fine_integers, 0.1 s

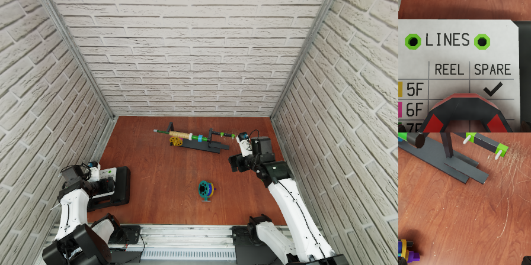R 269 -237 235, 63 22 -74, 33 -94 0, 93. L 195 408 87, 47 10 -88, 23 -97 1, 93. Camera -112 -58 881, 63 0 -78, 1 -100 0
26948,-23667,23464,-27828,-4743,-10740,9300,19538,40825,8669,-29772,-3486,-7656,9300

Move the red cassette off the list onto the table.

26930,-23647,23458,-27842,-4737,-10722,9300,19615,40878,8780,-29721,-3461,-7622,8617
